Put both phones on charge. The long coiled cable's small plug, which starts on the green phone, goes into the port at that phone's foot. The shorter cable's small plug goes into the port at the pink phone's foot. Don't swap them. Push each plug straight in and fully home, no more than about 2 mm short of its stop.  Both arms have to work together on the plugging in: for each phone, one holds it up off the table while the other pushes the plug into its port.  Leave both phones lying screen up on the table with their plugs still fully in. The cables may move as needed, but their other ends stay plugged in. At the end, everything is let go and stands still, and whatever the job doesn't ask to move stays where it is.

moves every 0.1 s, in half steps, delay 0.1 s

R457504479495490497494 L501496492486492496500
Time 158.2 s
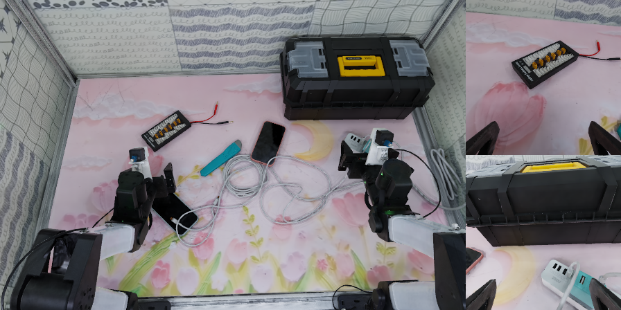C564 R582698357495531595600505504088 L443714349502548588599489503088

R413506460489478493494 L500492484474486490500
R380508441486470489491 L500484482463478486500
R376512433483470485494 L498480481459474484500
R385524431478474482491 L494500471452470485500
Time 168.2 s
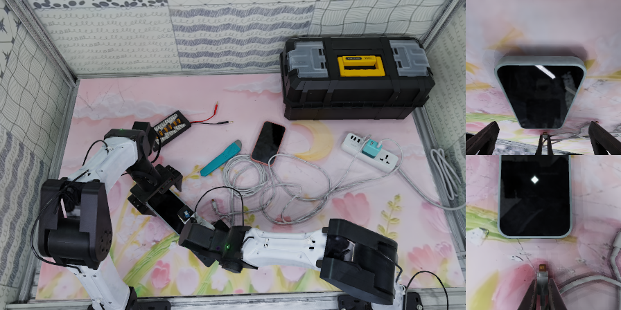C564 R477726301465587534566497575010 L453722323525594477566501575088

R479480506503502510492
R485486504502500506492
R490492503
R493494501
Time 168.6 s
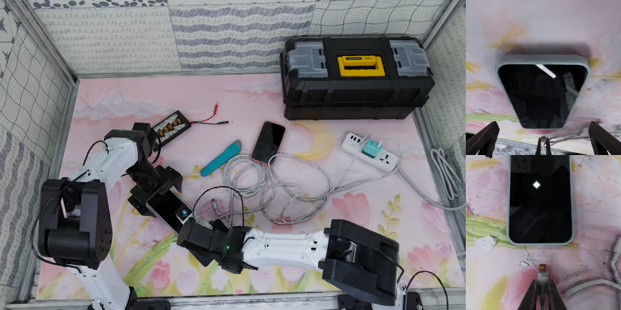C564 R475724302462586535567499574010 L453722323526594476566501575088

hold
hold
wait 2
L502510496504500505500
L505518493510500510500
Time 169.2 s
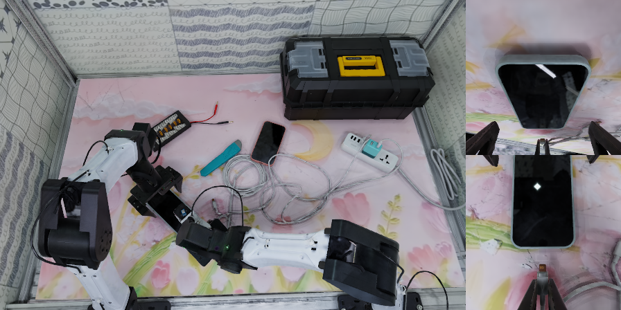C564 R474723302461585535567499575010 L453722322526594476566501575088

L505524496514500514500
L503518510520500515500
L499506527522498511500
L496506529519496508500
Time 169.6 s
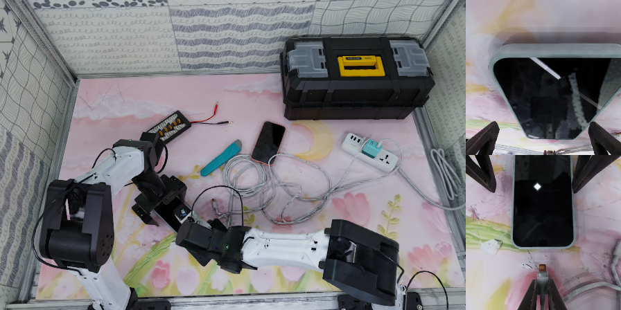C564 R474723302461585535567499575010 L454727318522594475568504573088

L496510529516496507500
L496514529515496506500
L496518529513496507500
L496524529513496507500
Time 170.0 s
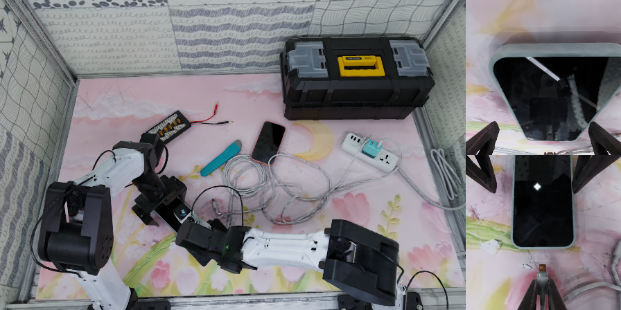C564 R474723302461585535567499575010 L454727318521595476568503573088

L496528529513496507500
L496526529513496507500
L496526529513496507500
L496526529513496507500
L496526529513496507500
L496526529513496507500
L496526529513496507500
L496526529512496508500
L496526529511496507500
L496526529511496507500
L496526529511496507500
L496526529512496508500
L496526529511496507500
L496526529511496507500
L496508529512496508500
L496490529511496507500
L496492529511496507500
L495492532513496507500
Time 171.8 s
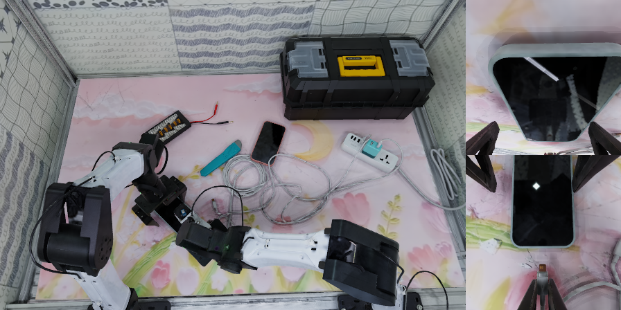C564 R474723302461585535567499575010 L454727318521595477568502574088

L496494529512496506500
L496494527512496506500
L496494527512496506500
L496494527512496506500
L496494527512496506500
L496494527511498504500
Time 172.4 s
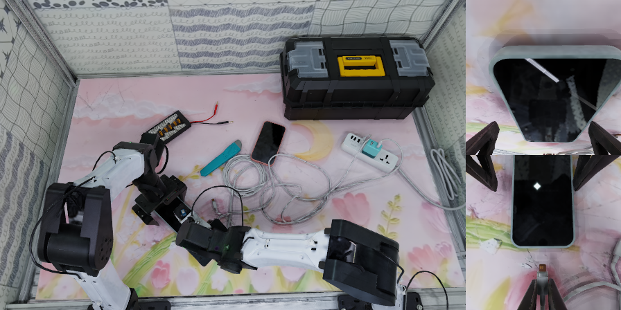C564 R474723302461585535567499575010 L454727318521595478567503574088

L496494524510498502500
L499492511
L501496494
L501496489
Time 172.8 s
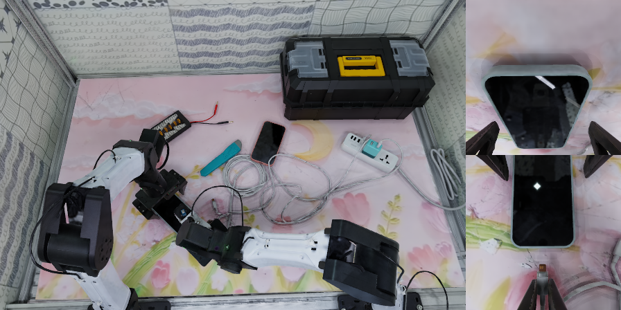C564 R474723302461585535567499575010 L454727323518597485566499575088

L501496489
L503496487
L503498487
L502498490
L501500492
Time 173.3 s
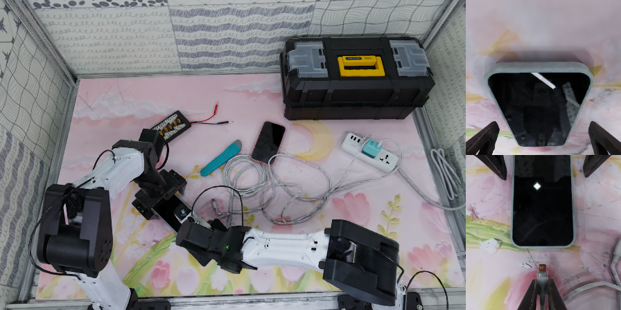C564 R474723302461585535567499575010 L454726323518597484566500575088

L502502496
L503502497
hold
hold
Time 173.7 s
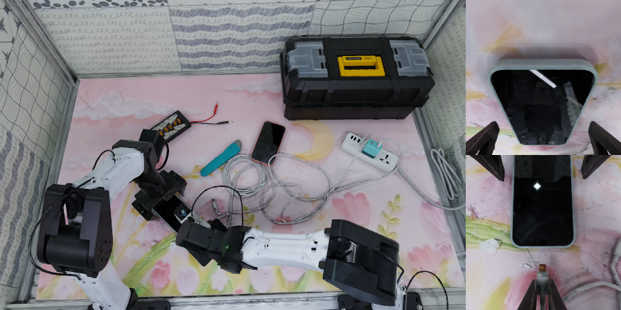C564 R474723302461585535567499575010 L454726322519597483566500575088

L500508500
L500514500
L500518500
L500524500
L500530500
L500534500
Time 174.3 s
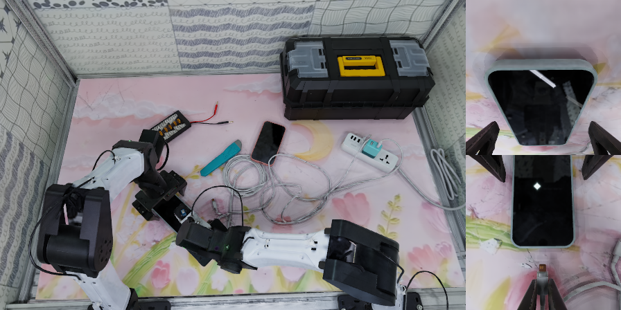C564 R474723302461585535567499575010 L454726322519597484567500575088

L502530499
L502526499
L500522497
L499522498
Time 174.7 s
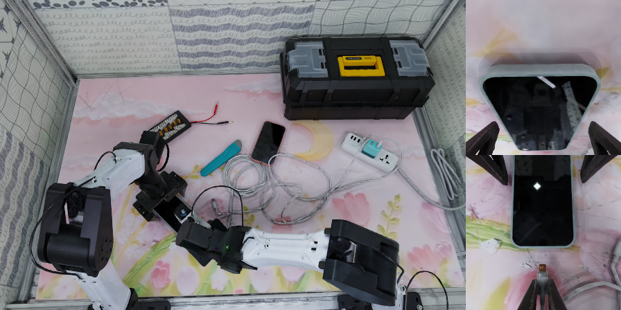C564 R474723302461585535567499575010 L454728322519597484567499575088

L499522498
L500520497
L500518497
L499510498
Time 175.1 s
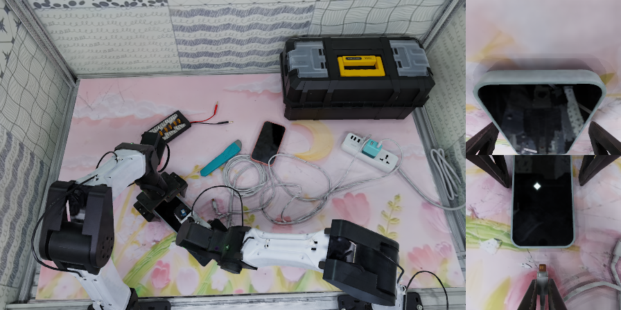C564 R474723302461585535567499575010 L454729322519597483567500575088

L500506500
L500506500
L500506500
L500506500
L500506500
L500504500
L500504500
L500506500
L500506500
L500506500
L500506500500500500470
L500506500500500500470
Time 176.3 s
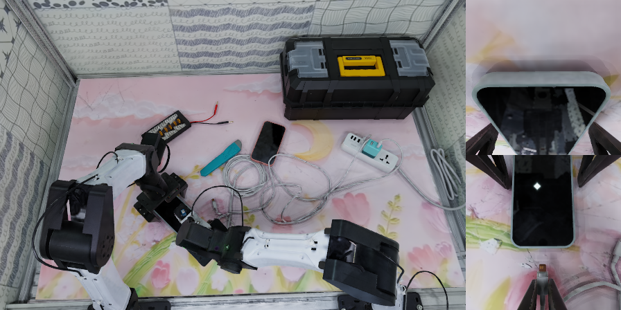C564 R474723302461585535567499575010 L454730322519597483567500575081

L500504503501500502484
L500504503501500502486
L498504501501500502486
L498504501501500502486
R500492503500502500492 L498490501
R498484504498504501492 L498476501
R497476505 L497462503500500500490
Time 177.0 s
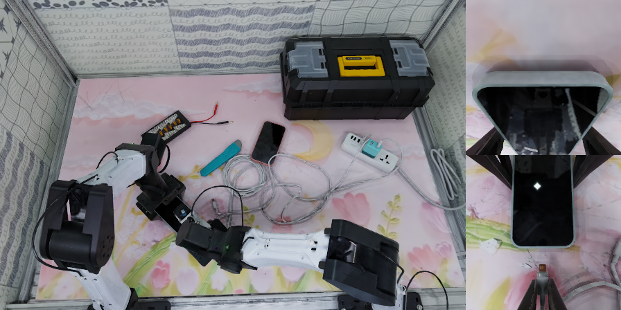C564 R474723302461585535567499575010 L454730322519597483567500575073

R495470507498506501492 L497448503
R498468507497508500492 L499434506
R499466508497508500492 L501426507503500497490
R504476507497508500492 L500436503
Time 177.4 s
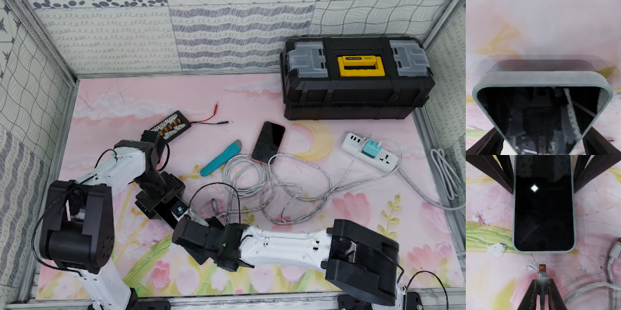C564 R472719302462585535567499574010 L454727322519596481567502574073

R507486505497506500492 L500450500
R509490505497506500492 L502462499
R507490505 L503466500
R505488506500506503492 L503468503
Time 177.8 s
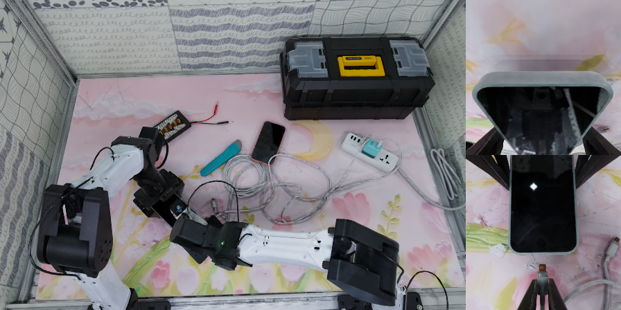C564 R472719302463586535568499574010 L454724321519596481567502574073

R502488506500506503492 L502468506
R502488506 L502472506
R501488504 L502480506
R500488503 L501492502
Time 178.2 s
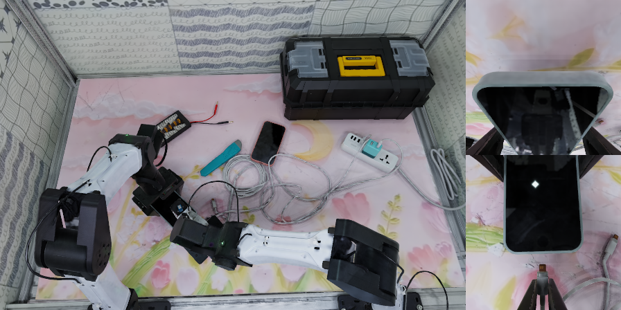C564 R473719302464586535569500572010 L454720322519596482567500574073

R498488501
R498492501
R498496501
hold
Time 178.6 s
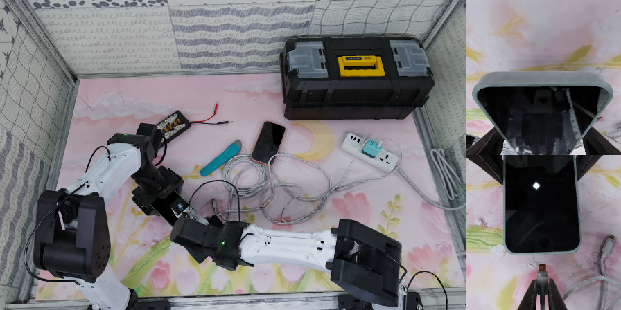C564 R473717303463586536570500572010 L454719322520596482567500574073

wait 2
L502502499
L505502496498502501490
L505504493
L506504492
L504504492
L504504492
L502504493
L502504493
L502504493
L502504493
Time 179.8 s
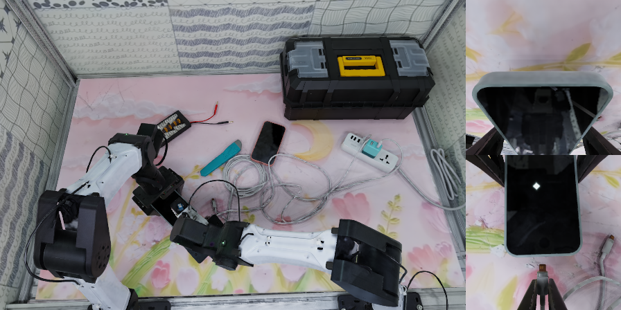C564 R473717303463586536570500572010 L455719322520596482567500574073

L499504493
L499504496
hold
hold
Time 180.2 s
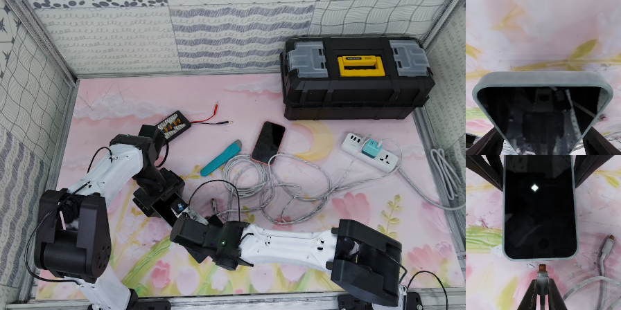C564 R473717303463586536570500572010 L455720321519596481568501574073

hold
L501498502
L500498500500502500490
L502498499
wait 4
L506498498500504500490
L512498496500506500490
L510498497
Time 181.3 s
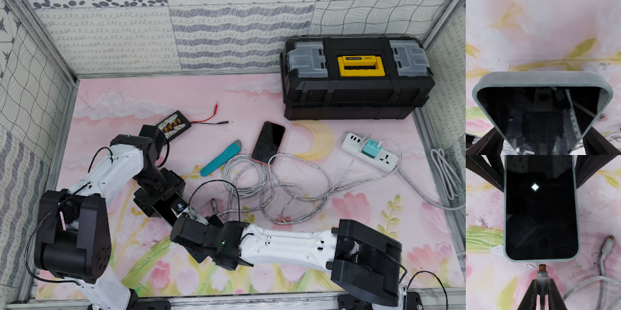C564 R473717303463586536570500572010 L456720321519596481568501573074

L510498497500506500490
L512498496500506500490
L510498497
L509498498
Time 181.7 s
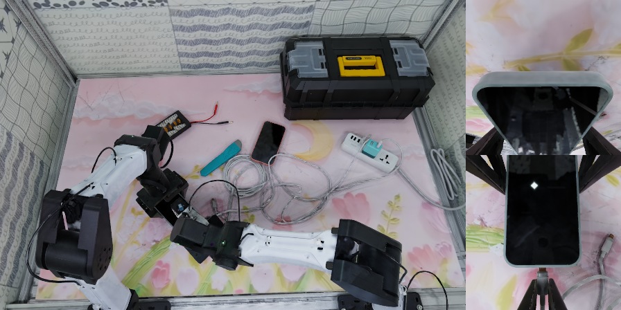C564 R473717302464586535570500572010 L457720320518596481570501572074

R494498502 L500498500
R494498502 L494498499499498498490
R494498502 L496498501
R494498502 L496498501
R494498502
R494498502
R496498501
R496498501
R496498501
hold
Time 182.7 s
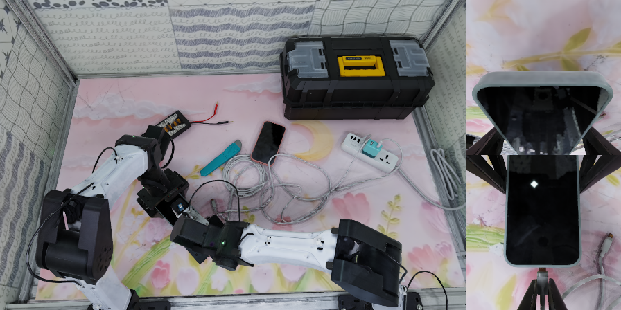C564 R473717303464586535570500572010 L457720320518597481570501571074

hold
hold
hold
hold
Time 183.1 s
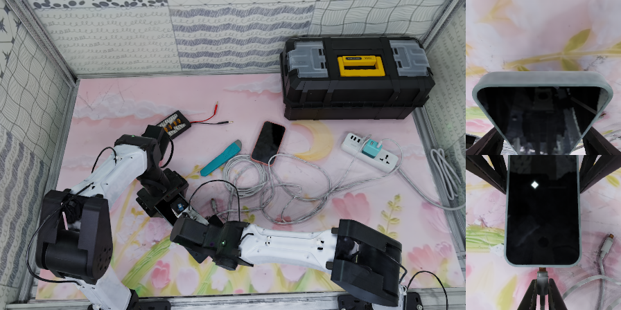C564 R473717303463586535570500572010 L457720320518597481570501571074

hold
R490488513505502506492 L510498481491500495490
R480476526509504514492 L517498463484500493490
R474468534512506518492 L521496452478500489490
R470460542515508521492 L523494440471500487490
R462448552517512527492 L528492430467500485490
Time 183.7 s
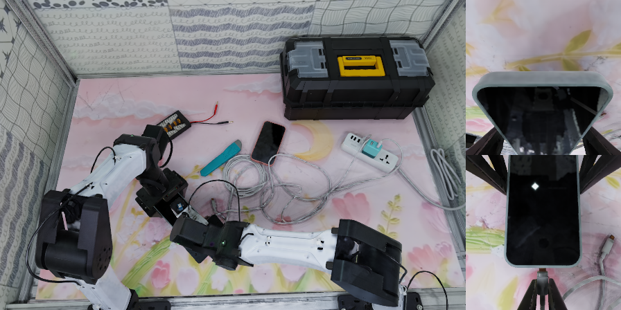C564 R473717303463586536569500572010 L457719320518596481570501571074

R454436561521514532492 L532490419463500483490
R454436561521514532492 L534492421463500483490
R454436561521514532492 L532492422463500483490
R456436559521514532492 L532492422463500483490
R456436559521514532492 L532492422463500483490
R464448550519510526492 L528494433470500486490
R470458542515510521492 L523496443474500487490
R475466536512508518492 L521498450478500489490
R475466536512508518492 L522498451478500489490
R478472530510506515492 L518498459482500491490
R482476525509506514492 L515500465484500493490
R485480523509504511492 L513500471487500493490
R488484517508504509492 L511502476489500493490
R491486515505502506492 L510502481492500496490
R493490511504502505492 L507504487495500497490
R496492508 L507504489
R496492508 L507504489
R496492508 L507504489
R496492508 L507504489
R496492508 L507504489
R496492508 L507504489
R496492508 L508504491
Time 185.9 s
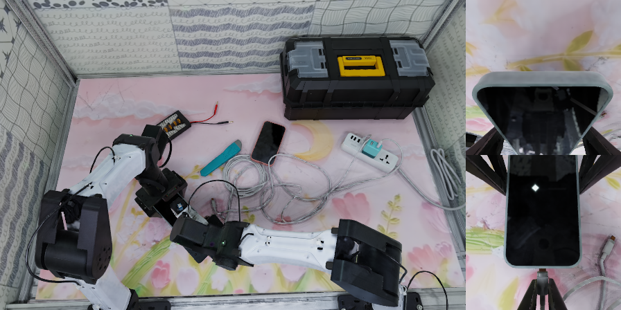C564 R472717303462585536569501572010 L456719320519596481570501572074

R496492508 L508504491
R498492507 L507504489
R498492507 L507504489
R498492507 L507502489
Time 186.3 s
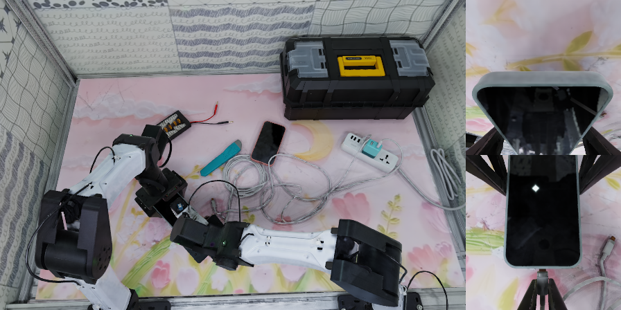C564 R472717303462585536570501572010 L456719320519596481570501572074

R497492505 L507502489
R497492505 L507502489
R497492505 L505502491
R497492505 L505500491
R497492505 L505500491
R497492505 L505500491
R497492505 L504500492
R497492505 L504500492
R497492505 L505500491
R497492505 L504500492
R497492505 L504500492
R497492505 L504500492
R491482515505502506492 L508500481493500498490
R486474524508504509492 L509500470487502497490
R478462536513508516492 L510498456481502495490
R470448548515510521492 L514498442475502495490
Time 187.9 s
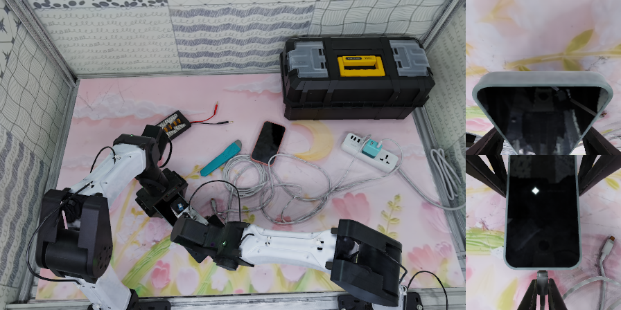C564 R472717303462585537570501572010 L457720320520596480570501572074

R462436554519512526492 L515496433472504494490
R454422564522514534492 L519494422465504492490
R454422564522514534492 L519494422467504494490
R454422564522514534492 L518494424467502494490
R454422564522514534492 L518494424467502494490
R454422564522514534492 L518494424467504494490
R464440550517512525492 L514496437473504496490
R472452541514510520492 L510498448479502496490
R477460535511508517492 L507498455482502497490
R482466528510506512492 L504500463486502499490
R485474523508504509492 L503500472489502499490
R488478517506504508492 L502500477490502500490
R490482513505502506492 L500500482493500501490
R492486509504502505492 L500500484496500501490
R495490507501500502492 L500500490
R498494501 L498502494498500501490
R500498497499498498492 L497502500501500502490
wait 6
L496500498
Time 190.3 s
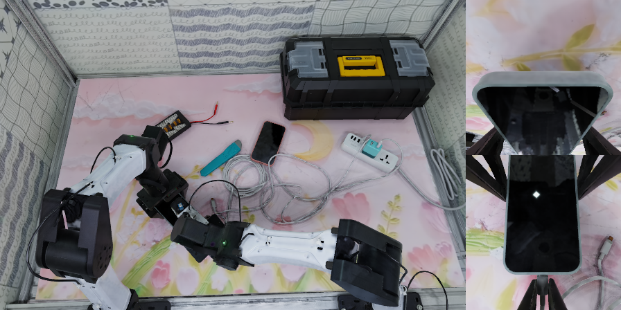C564 R473717303462585537570500572010 L457720320521596480570500572074

L494500499
R499496498 L494498499
R497496500 L496498501
R497496500 L496498501
R497496500 L496498501
R498496501 L496498501
R497496500 L496498501
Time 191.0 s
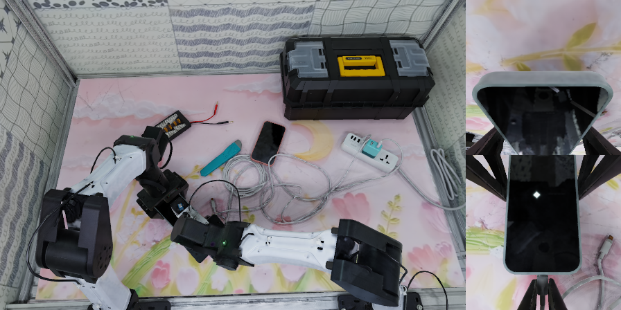C564 R473717303462585536569500572010 L458720319521595479569500572074

R509508492496500495492 L492500512507500505490
R520520484494498489492 L489504524511498507490
R519518485494498489518 L489504524511498507490
R519518485494498489518 L489502524511498507490
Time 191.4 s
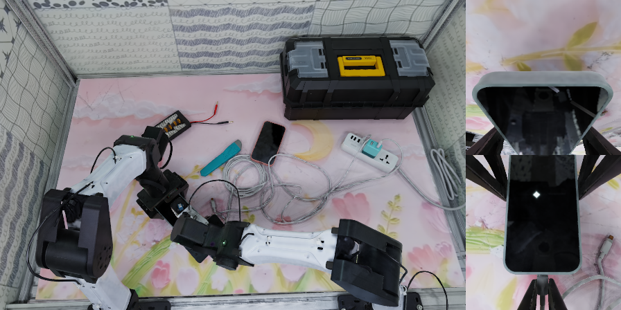C564 R473717303462585536569500572011 L458720319521595479570500572074

R520520484494498489514 L489502524511498507490
R534536478493496482500 L487502531512498506490
R544554472490496475500 L484502534514498504490
R547558472490496475500 L485502535514498504490
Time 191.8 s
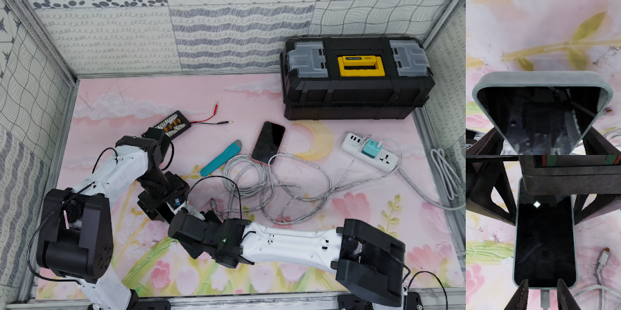C564 R469712305457582538570503572026 L458720318521595477570502571074

R550538470490496475500 L487516534512496506490
R549512468491498479500 L488530533512494506490
R541478472491500486500 L490542529509492505490
R537452472492502494500 L489552522504492505490
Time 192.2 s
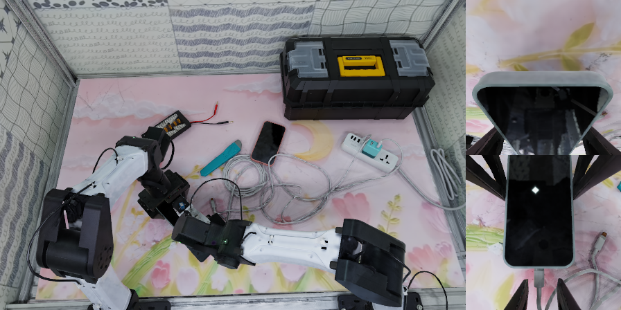C564 R475715303464586536570499572026 L458721320520596480570500572073

R555454489485518497507 L491550520502492506490
R572468503476534499507 L489542522504494505490
R589490518466548497510 L491536520508494504490
R604508526462556495507 L491534520507494502490
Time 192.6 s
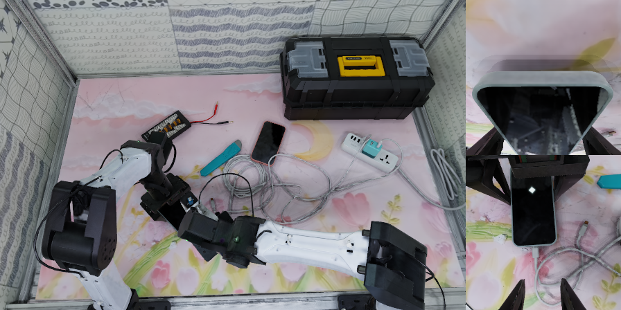C564 R481707303466587535575503566034 L458727320519596479569502573073

R607514524459560494510 L490528519505496503490
R605514515458560496507 L491520520505496503490
R600508512456558497509 L492514519505496503515
R598506513458558499506 L491512518505496503515
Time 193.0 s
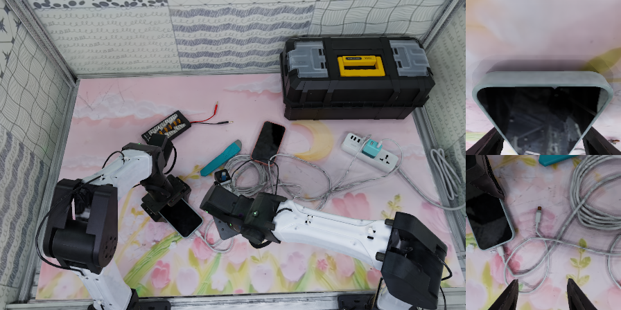C564 R496707311476592529591512539047 L458729320519596480568502573074

R600506512458558499510 L491486518505496503511
R600508509455558498507 L491458518505496503500
R599506507455558498510 L502430522510500502500
R596506507455558498507 L510406525514506504500
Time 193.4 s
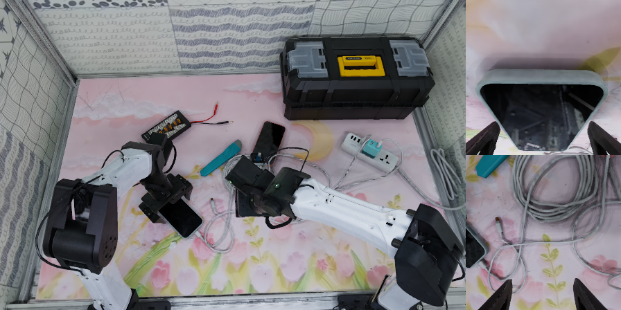C564 R511707318482596520598517507059 L458728321520596480568502573087

R592502505456558500510 L547418536528522509489
R588496506457558501506 L579442546540538514489
R584490509458558503509 L603470553548550518484
R581486511458558503507 L605482569556550519490
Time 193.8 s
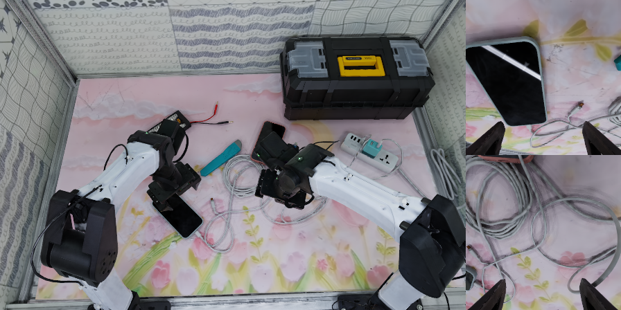C564 R526708324485599508595516473071 L467717325515598490577495563074

R580490510457556504510 L605482590564550518485
R579496508453556502507 L606482602568552517490
R579504505450556502510 L609486605568554517485
R579506502449556500507 L612488605568554517490
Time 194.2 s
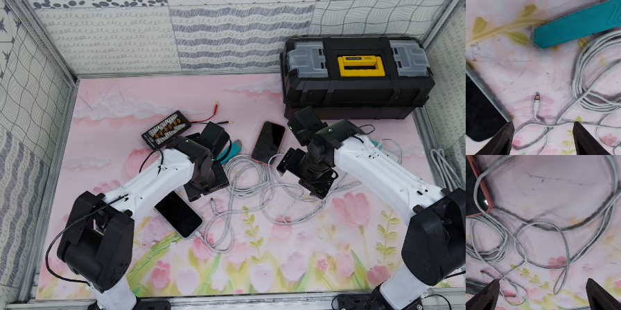C564 R541705332483599499581514443083 L485715331508599511592488536055

R551506487460538502500 L616484607571554517485
R521504475470520501500 L620480609572556516490
R498504466477508501500 L622478609572556516485
R490504469480502501500 L624474611574558515490
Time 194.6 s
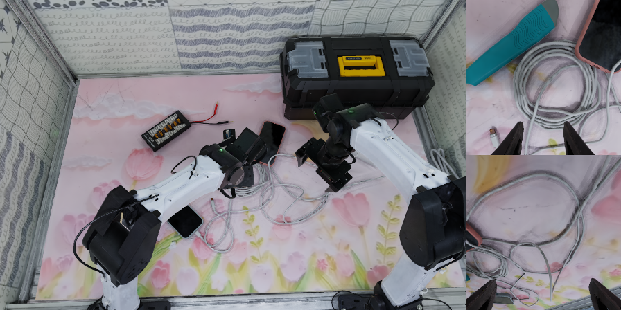C564 R550705335481598492568507427087 L503716341508594534599490504036

R493504472482502500500 L602486610566550511492
R494504477483502501500 L582496604560542508500
R495504478484502500500 L558506597551532505500
R497502484490500500500 L546508589547528503500
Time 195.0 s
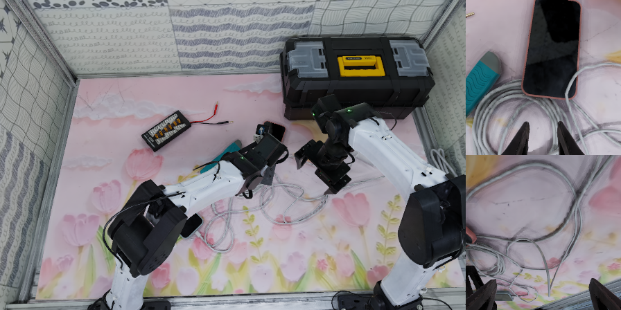C564 R549706333480597487567504426087 L516719350514585552597498476027

R500500490 L531498570537518501500
L519488554527510499500
L510484541522502498500
L507486533517500499500
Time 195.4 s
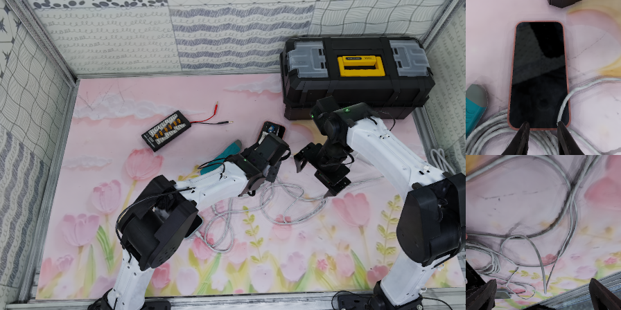C564 R549706331480597483567501426087 L521721356519579558594502466027

L506490529516498497500
L504490527514498499500
L503492523512498498500
L501496517509498498500
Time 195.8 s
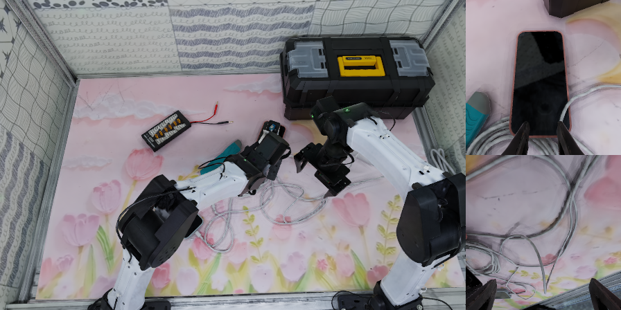C564 R549706331480597483567501426087 L521720358519576562594504466027

L502496512
L502496506
hold
hold
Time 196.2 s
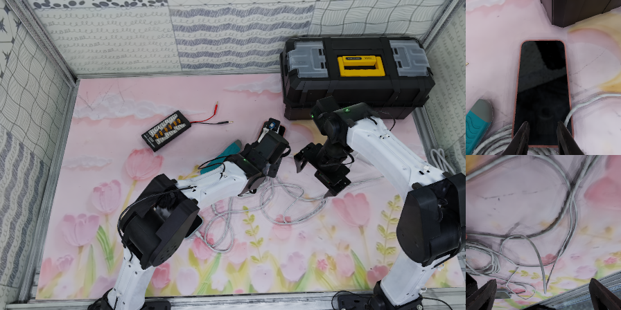C564 R549706331480597483567501426087 L521719360520574565594504467027

L499504496
L499504496
L499504496
L500504497
L500502497
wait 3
L501510504
L502516509499500498500
L503518510
L504508512
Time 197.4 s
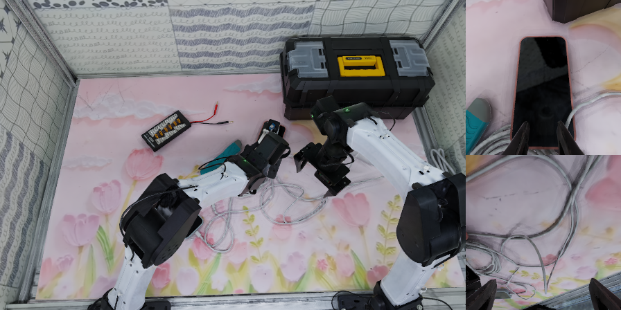C564 R549706331480597484567501426087 L521722360519575564594505467027

L507500515504500492500
L511496517505502491500
L511500520505502491500
L511506517502502493500
